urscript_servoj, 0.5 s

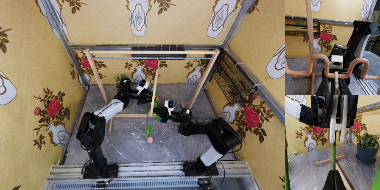R joints 25 95 30 75 -47 12, 302 -34 222, 33 94 10, 94 -32 -8, 4. L joints -24 103 75 27 80 -5, 322 -21 321, -26 -97 -1, -96 25 9, 19. Camera -129 62 894, 64 -2 -77, -2 -100 1
servoj([0.4284, 1.6559, 0.5178, 1.3006, -0.8130, 0.2127]) # right
rq_move(245) # right
servoj([-0.4242, 1.8005, 1.3123, 0.4738, 1.4042, -0.0835]) # left
rq_move(201) # left

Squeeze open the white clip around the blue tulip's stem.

servoj([0.4330, 1.5856, 0.5573, 1.1785, -0.7969, 0.3011]) # right
rq_move(255) # right
servoj([-0.4240, 1.8037, 1.3124, 0.4572, 1.4078, -0.0831]) # left
rq_move(208) # left
